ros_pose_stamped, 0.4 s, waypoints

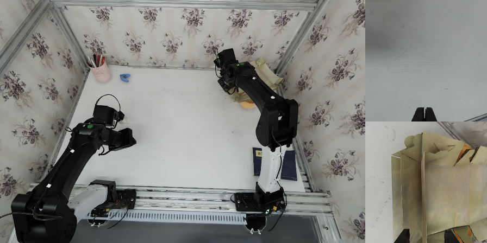R 511 -214 152, 55 -28 -78, 35 -77 52, 32. L 208 218 111, 27 -41 -87, 10 -89 45, 0. Camera -118 15 832, 51 0 -86, 2 -100 1
right_pose: {position: {x: 0.5113, y: -0.2140, z: 0.1518}, orientation: {x: 0.910, y: 0.253, z: 0.244, w: 0.220}}
right_gripper: {position: 0.0318}
left_pose: {position: {x: 0.2085, y: 0.2182, z: 0.1111}, orientation: {x: 0.964, y: 0.079, z: 0.123, w: 0.222}}
left_gripper: {position: 0.0000}

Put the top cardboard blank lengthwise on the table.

right_pose: {position: {x: 0.5331, y: -0.2238, z: 0.1185}, orientation: {x: 0.909, y: 0.256, z: 0.237, w: 0.229}}
right_gripper: {position: 0.0328}
left_pose: {position: {x: 0.2085, y: 0.2182, z: 0.1112}, orientation: {x: 0.964, y: 0.080, z: 0.124, w: 0.222}}
